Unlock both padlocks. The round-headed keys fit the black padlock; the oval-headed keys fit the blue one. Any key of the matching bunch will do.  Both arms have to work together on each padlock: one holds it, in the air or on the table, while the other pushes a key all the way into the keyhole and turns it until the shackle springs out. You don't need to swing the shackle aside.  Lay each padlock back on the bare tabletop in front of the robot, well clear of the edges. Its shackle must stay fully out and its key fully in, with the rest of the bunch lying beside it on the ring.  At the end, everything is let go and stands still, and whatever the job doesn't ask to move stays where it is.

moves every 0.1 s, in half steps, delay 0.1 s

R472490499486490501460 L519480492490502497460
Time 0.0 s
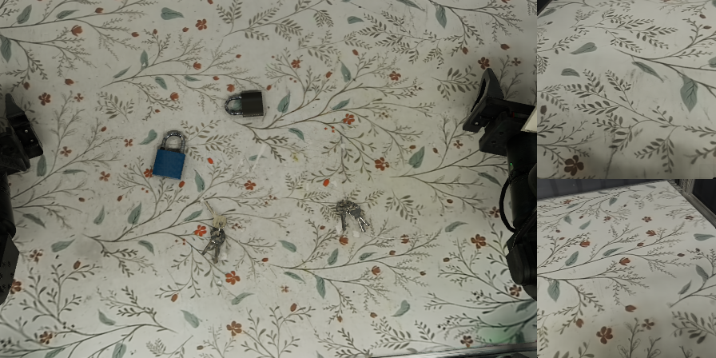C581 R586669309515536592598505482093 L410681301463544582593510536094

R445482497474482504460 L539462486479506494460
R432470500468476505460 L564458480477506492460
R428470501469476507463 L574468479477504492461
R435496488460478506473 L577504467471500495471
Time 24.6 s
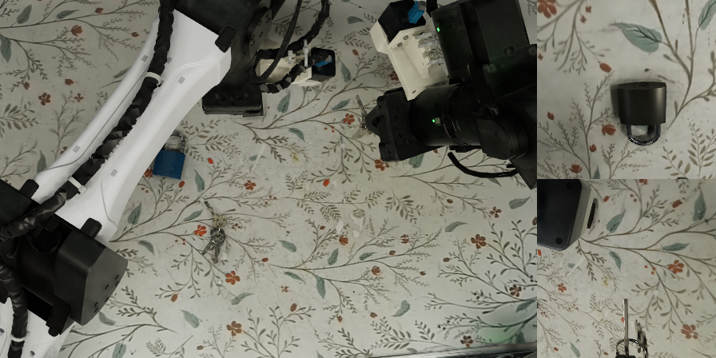C581 R534658292458589519588534534001 L495675307502600506503506400057

L488528477482500506500
L490520483488500503500
L493506491
L498496496
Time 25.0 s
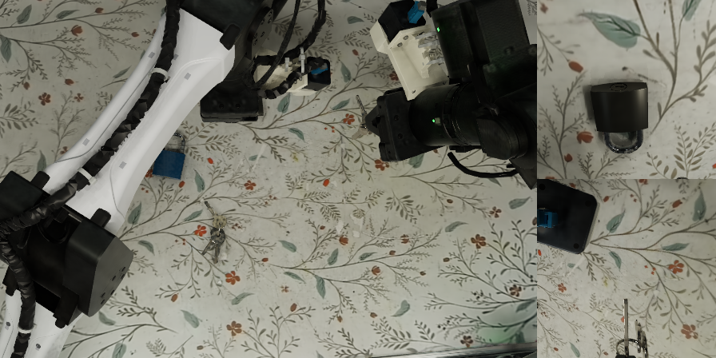C581 R534658292458589519588534534001 L493679305499600499504499400057

L498496496
L498494498
L500494498
L502488504
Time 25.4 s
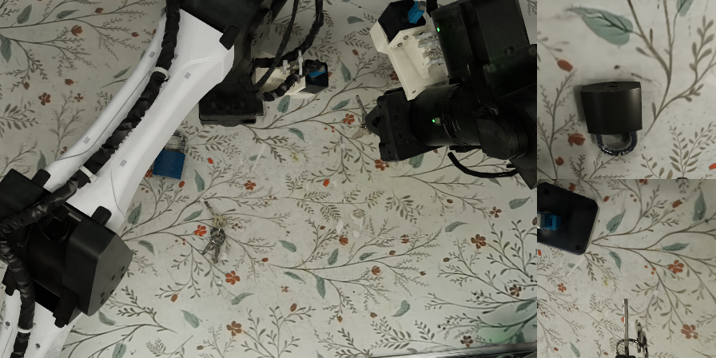C581 R534658292458589519588534534001 L493681304499600497504497400057

L502488504
L502488504
L502488504
L502488504
L503488506
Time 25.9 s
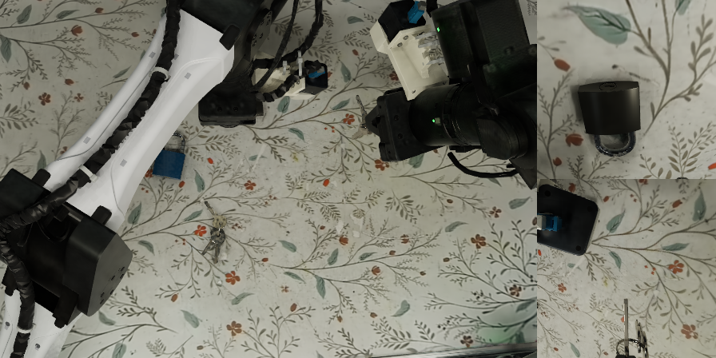C581 R534658292458589519588534534001 L493681304499600497504497400057

L502492504
hold
hold
hold
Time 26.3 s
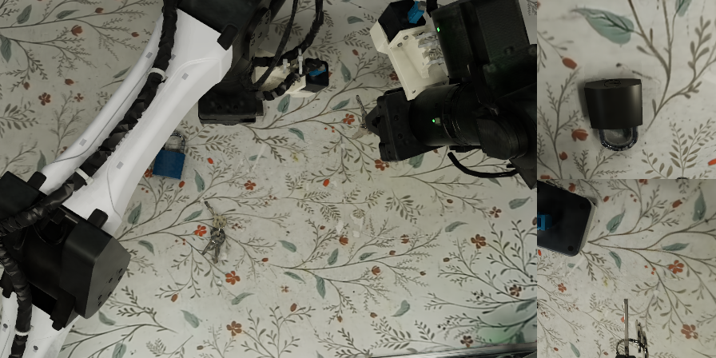C581 R534658292458589519588534534001 L493679304500600498504498400057

L516510504500498502500
L529520507500496502500
L533528507500494502500
L524558494493492507500
L514576483485490509500
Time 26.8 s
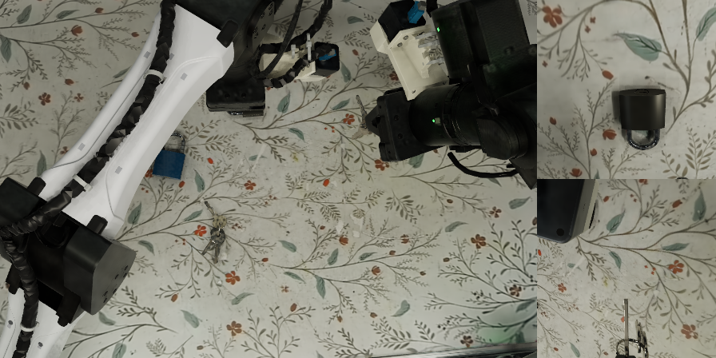C581 R534658292458589519588534534001 L496675308503600504505504400057

L511574487487490509500
L507560491491492507500
L505552491493492507500
L505552493494492505500
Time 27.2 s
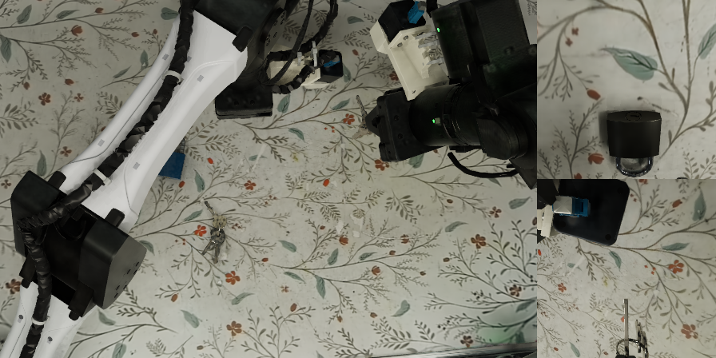C581 R534658292458589519588534533001 L498680307502600501509501400057

L505558491492492505500
L503558490493492507500
L505546493494494505500
L505542493494496505500
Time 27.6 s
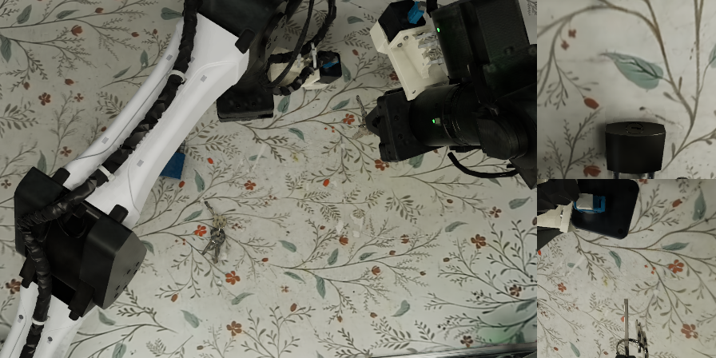C581 R534658292458589519588534533001 L498683307501600501511500401057

L503540490494498505500
L503540490494498505500
L503538488492498505500
L505528491496498504500
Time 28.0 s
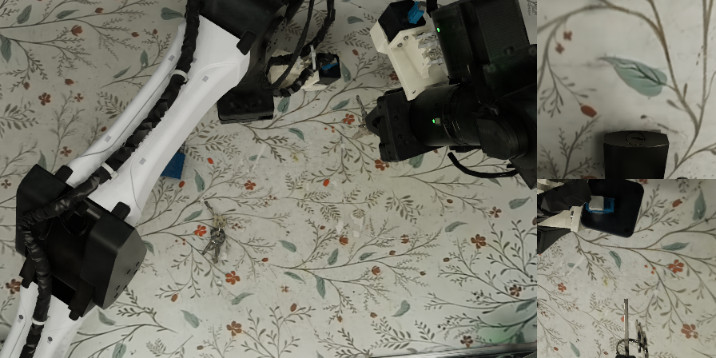C581 R534658292458589519588534533001 L497685307501600500512500401057

L505524493
L504524496
L498524496
L494518499
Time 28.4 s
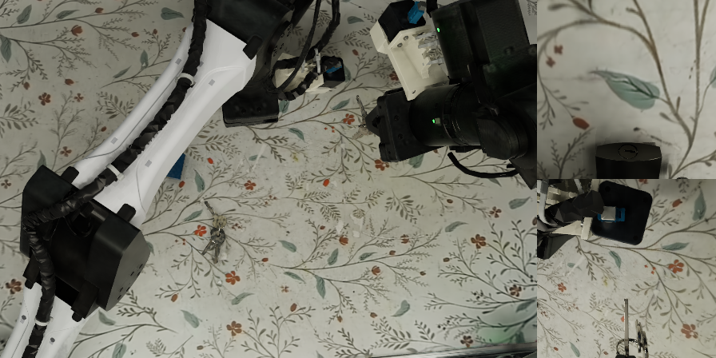C581 R534658292458589519588534533001 L499687306501600499512499401057

L494506501
L496500502
L496498502
L496498502
L496498500
hold
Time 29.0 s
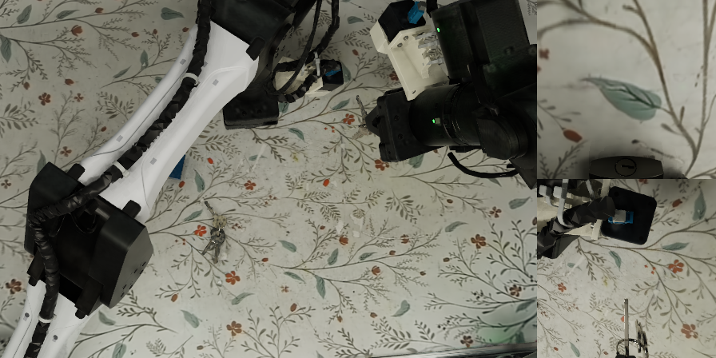C581 R534658292458589519588534533001 L499689306499600499513499401057

L498498500500500500460
L498498500500500500460
L500498500500500500461
L500498500500500500469
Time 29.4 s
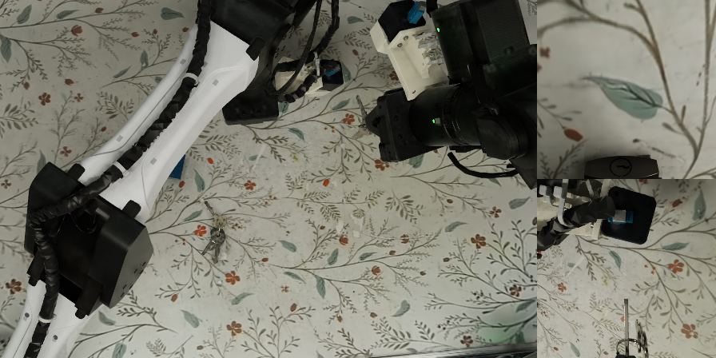C581 R534658292458589519588534533001 L498689306499600499513499401032

L500498500500500500469
L500498500500500500469
L495478494
L493456489
L489440485512508495490
L486426481525518490490
